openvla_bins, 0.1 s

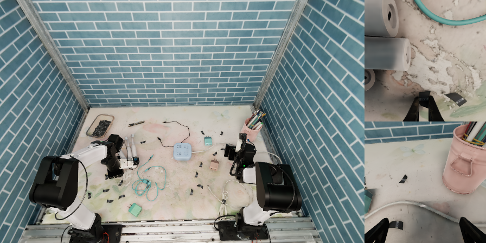R 286 133 960, 7 -37 92, 100 7 -5, 92. L -318 267 909, 0 65 76, 35 71 -61, 13. Camera 881, 0 -65 -76

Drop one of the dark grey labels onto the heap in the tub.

128 128 128 128 128 128 255 122 110 126 135 116 115 0
